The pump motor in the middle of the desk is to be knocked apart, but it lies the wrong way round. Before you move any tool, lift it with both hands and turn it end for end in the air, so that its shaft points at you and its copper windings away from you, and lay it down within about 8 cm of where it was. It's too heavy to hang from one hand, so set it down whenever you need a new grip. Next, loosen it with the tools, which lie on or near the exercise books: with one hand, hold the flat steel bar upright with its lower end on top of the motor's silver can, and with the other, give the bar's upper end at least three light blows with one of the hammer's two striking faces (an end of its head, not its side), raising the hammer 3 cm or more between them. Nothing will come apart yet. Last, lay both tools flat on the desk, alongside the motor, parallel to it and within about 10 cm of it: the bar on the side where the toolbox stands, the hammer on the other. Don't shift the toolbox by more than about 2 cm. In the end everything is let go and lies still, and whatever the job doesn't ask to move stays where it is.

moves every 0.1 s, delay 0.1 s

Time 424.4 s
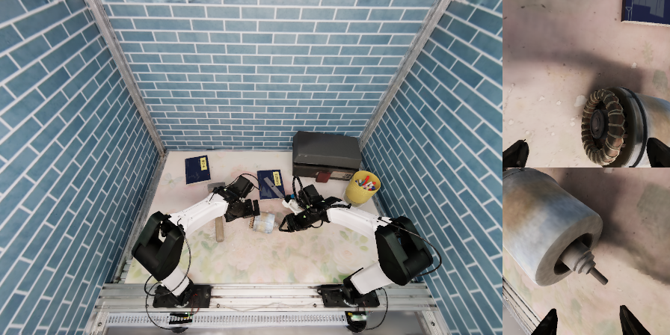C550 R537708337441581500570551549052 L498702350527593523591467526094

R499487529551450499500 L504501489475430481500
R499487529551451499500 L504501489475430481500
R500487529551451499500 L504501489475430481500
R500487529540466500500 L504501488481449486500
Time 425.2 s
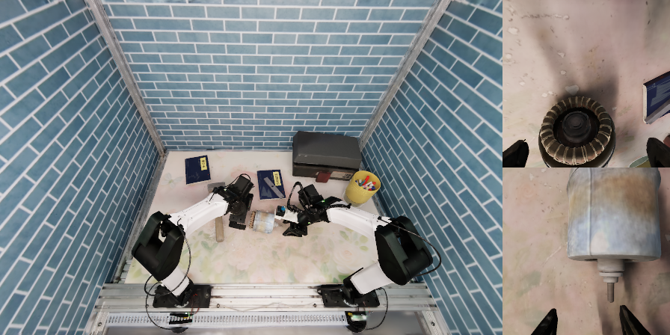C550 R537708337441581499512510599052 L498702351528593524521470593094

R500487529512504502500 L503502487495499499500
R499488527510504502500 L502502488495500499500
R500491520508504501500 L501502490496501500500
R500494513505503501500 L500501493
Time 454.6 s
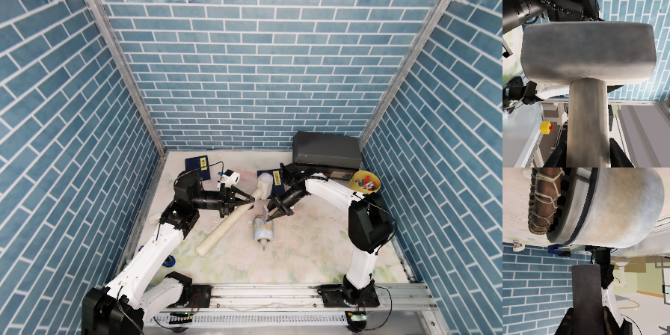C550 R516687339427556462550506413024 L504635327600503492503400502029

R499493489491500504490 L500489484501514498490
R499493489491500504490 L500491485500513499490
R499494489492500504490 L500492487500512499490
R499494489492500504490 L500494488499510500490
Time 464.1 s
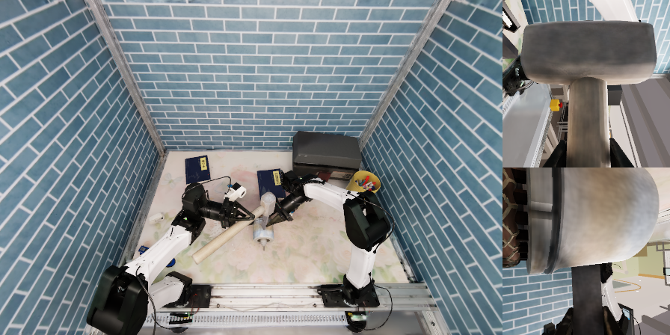C550 R516692336423547458549501413024 L504643321597500476499400498029

R501505501501500497490 L500502505495496501490
R501505500501500497490 L500539506491496503490
R501505500501500497490 L501540508491496503490
R501505501501500497490 L502537509495496502490
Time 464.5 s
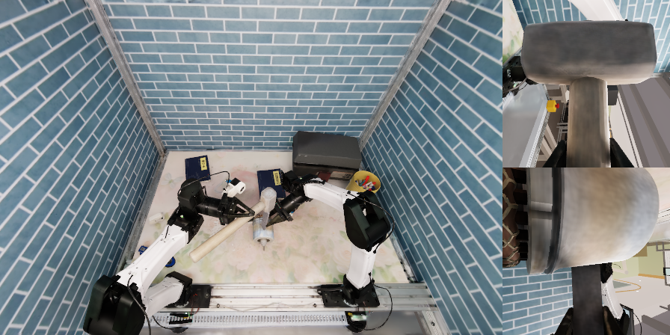C550 R516692336423547458549501413024 L504648320597501476501400503029

R501505500501500497490 L502532509501496500490
R501505500501500497490 L501537508504496499490
R501505500501500497490 L501529507504497499490
R501505500501500497490 L501522508499496500490
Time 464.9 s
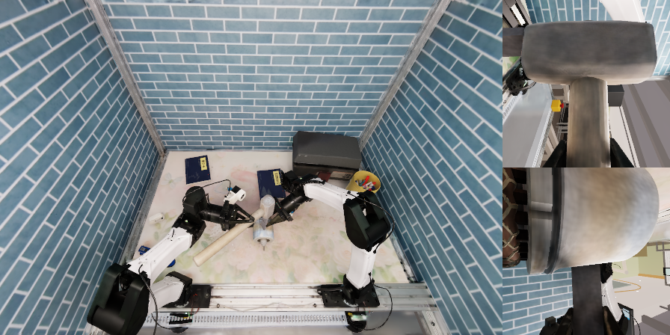C550 R516692336423547458549501413024 L504655320597500476499400495029

R501505501501500497490 L502518509492495502490
R501505501501500497490 L502492510489495503490
R501505500501500497490 L502468510488495504490
R501505500501500497490 L502445510488495504490
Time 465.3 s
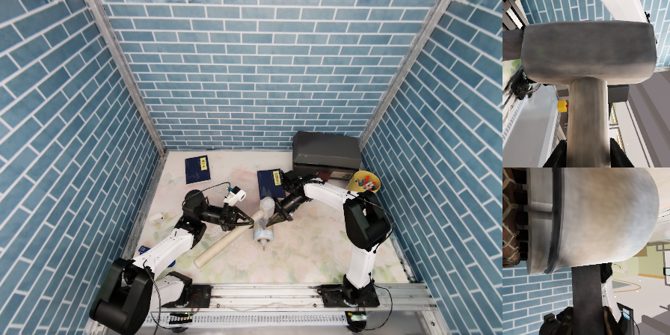C550 R516692336423547458549501413024 L504655320597500475499400496029

R501505500501500497490 L501427509493495502490
R501505501501500497490 L500445506496495501490
R501505500501500497490 L500471504495495501490
R501505500501500497490 L500496505492495503490
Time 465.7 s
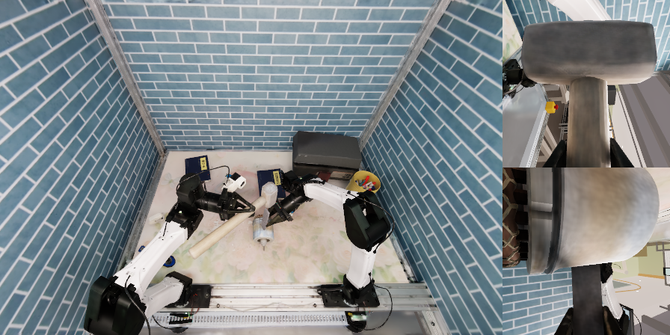C550 R516692336423547458549501413024 L504635320597499476498400493029

R501505501501500497490 L501504509490495503490
R501505501501500497490 L501502509493495502490
R501505500501500497490 L501498509497495501490
R501505500501500497490 L501498507498496501490
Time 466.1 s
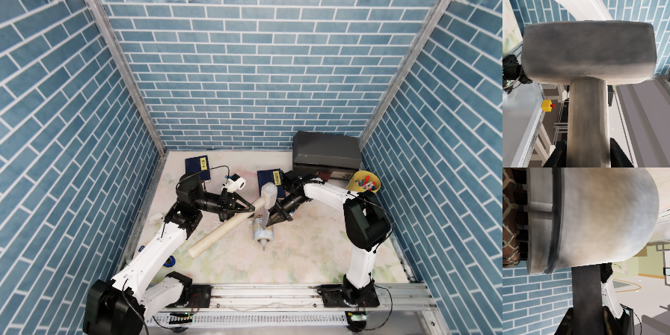C550 R516692336423547458549501413024 L504637321597500478501400501029

R501505501501500497490 L501498505
R501505501501500497490 L501496503
R501505501501500497490 L500494501503500499490
R501505501501500497490 L500493499504501498490
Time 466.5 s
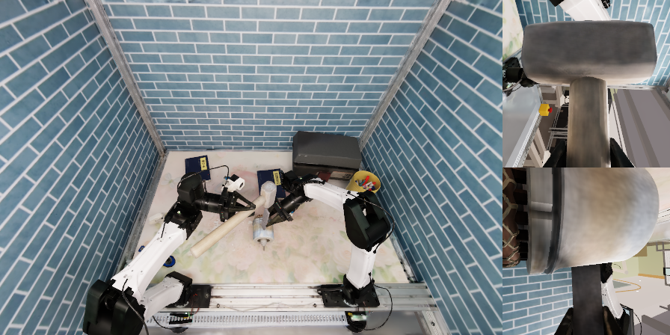C550 R516692336423547458549501413024 L504638322598501482502400505029

R501505501501500497490 L500495498504502499490
R501505500501500497490 L500497498503502499490
R501505501501500497490 L500498498
R501505501501500497490 L499500498
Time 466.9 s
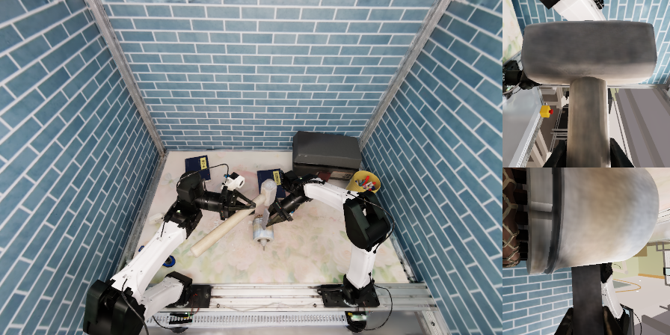C550 R516692336423547458549501413024 L504636323598501481501400502029

R501504500501500497490 L499501498
R501505500501500497490
R501505501501500497490
R501505500501500497490
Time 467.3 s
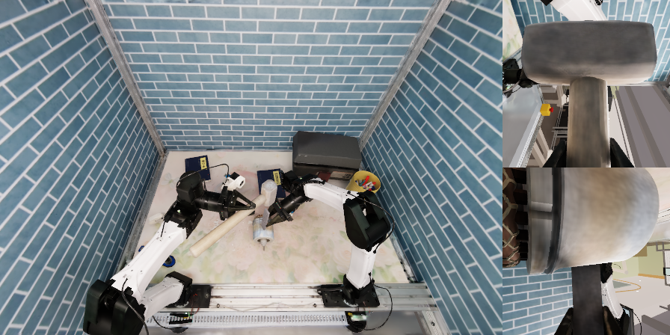C550 R516692336423547458549501413024 L504636322598501480501400501029

R501504500501500497490
R501505501501500497490
R501505501501500497490 L500502501
R501501501501500497490 L501501501499497501490
R501497501501500497490 L501499502499494501490
R501488500501499497490 L500498504498487503490
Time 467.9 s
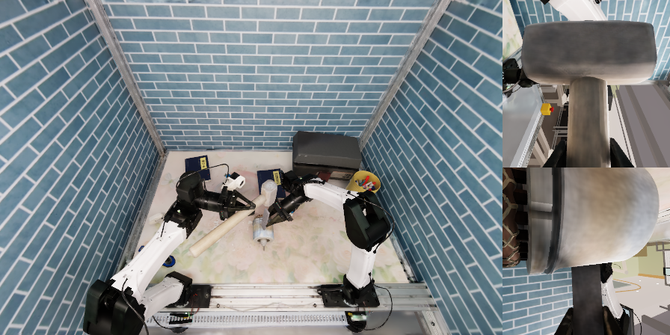C550 R516692336423547458549501413024 L504636322598501480501400501029

R501479501502499497490 L498496506499481504490
R501476501507498495490 L497498507500477506490
R502473501510496495490 L495500509501475508490
R503474500516494495490 L494507513502475511490
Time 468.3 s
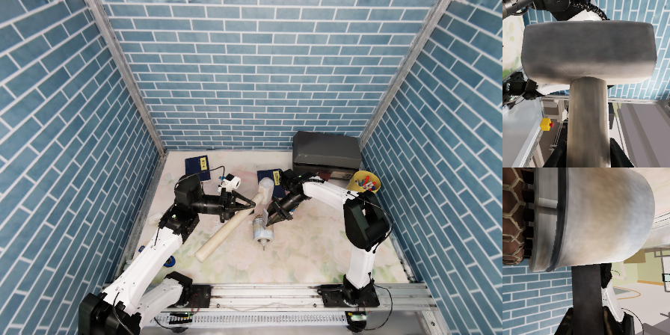C550 R516691337428555458551501414024 L504637324600506499506400505029

R505475501520492495490 L492512517503475513490
R507475500523490494490 L490518520504476516490
R510475502526489494490 L488520520506478517490
R514476504527489493490 L487521520508481518490
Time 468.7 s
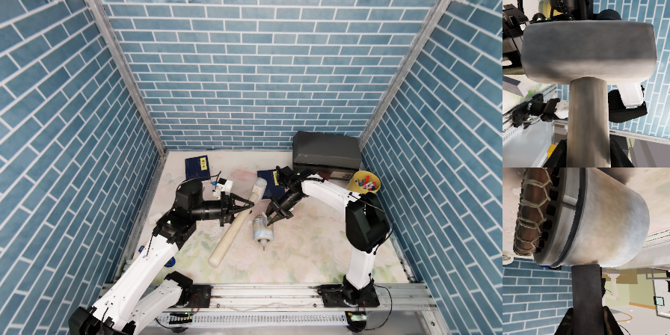C550 R517691337437568462559509420024 L502647329594525522522403512029

R515477505527489493490 L487519519511483518490
R516478506527489493490 L488518519513486518490
R515477505527488493490 L489518520514488518490
R516477506527488494490 L490521522513490519490
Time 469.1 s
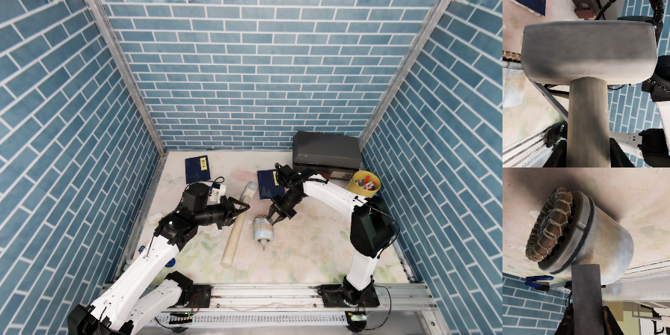C550 R523693339452584473569517430024 L498659334581545538542411516029

R515476506526488495490 L491526523512491520490
R509474502519490499490 L494518519510494514490
R507475501519490500490 L494520518510495514490
R507478501519489499490 L494522519511496516490
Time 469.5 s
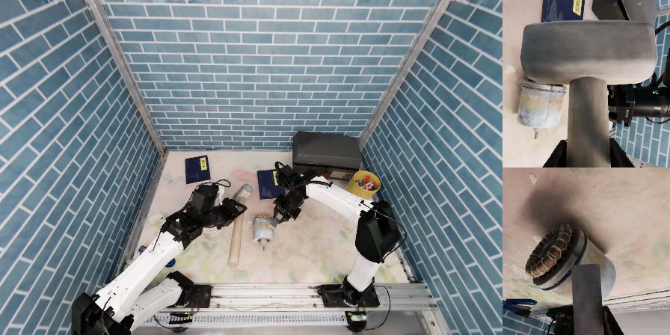C550 R529695341466593486578519441024 L494669338567559546559421517029

R504477499516490501490 L497516516511498512490
R504477502518490501490 L496521518510498514490
R506479504520489500490 L495524519511497516490
R503478502517491502490 L498514518511498512490
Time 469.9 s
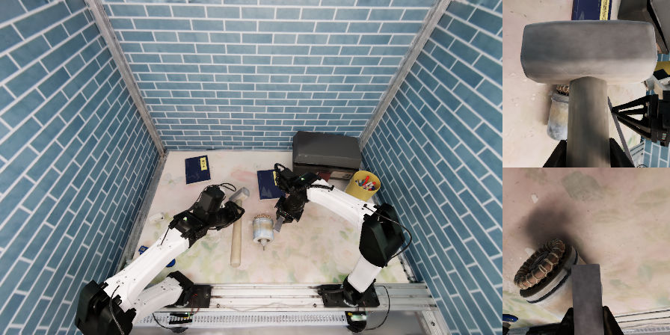C550 R534698341477597495585518451024 L492680341553570548573433516029

R503479504519489501490 L498518519511498514490
R503482507521488499490 L497520522513498516490
R505488507523487497490 L497525524514499519490
R505490509524486496490 L494530524513499522490
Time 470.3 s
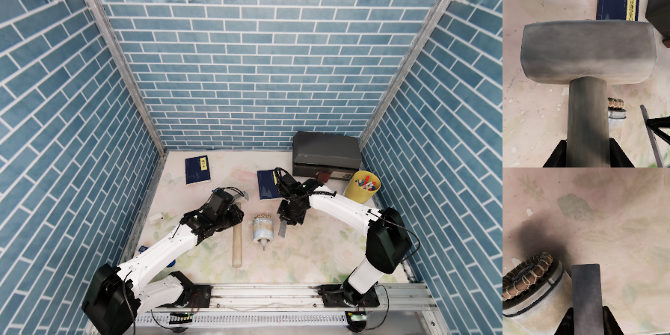C550 R539701341486599507591515462024 L491690343540577550584448513029

R504493512525486496490 L492531523513499523490
R502495514526485495490 L492529523514499524490
R499497516526486496490 L492526522515500524490
R495496516525487497490 L491521520515500523490
